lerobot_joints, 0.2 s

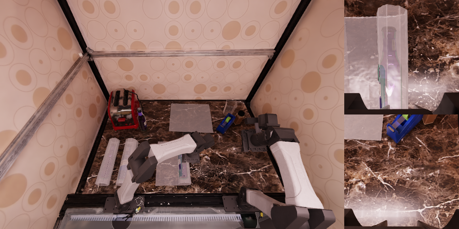R joints -6 64 71 -73 -3 -6, 200 -322 200, 41 0 -91, 0 -100 0, 50. L joints -62 118 100 -69 -15 -62, 187 -33 77, 25 9 -96, 1 -100 -9, 42. Camera -125 62 876, 64 -1 -77, -1 -100 0
{"right_j1.pos": -6.2, "right_j2.pos": 64.3, "right_j3.pos": 71.2, "right_j4.pos": -72.9, "right_j5.pos": -2.7, "right_j6.pos": -5.8, "right_grip.pos": 68, "left_j1.pos": -62.1, "left_j2.pos": 118.4, "left_j3.pos": 99.8, "left_j4.pos": -69.1, "left_j5.pos": -15.1, "left_j6.pos": -61.6, "left_grip.pos": 56}

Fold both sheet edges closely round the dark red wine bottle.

{"right_j1.pos": -6.2, "right_j2.pos": 64.3, "right_j3.pos": 71.2, "right_j4.pos": -72.9, "right_j5.pos": -2.7, "right_j6.pos": -5.8, "right_grip.pos": 68, "left_j1.pos": -58.7, "left_j2.pos": 107.3, "left_j3.pos": 88.5, "left_j4.pos": -65.0, "left_j5.pos": -13.0, "left_j6.pos": -58.2, "left_grip.pos": 88}
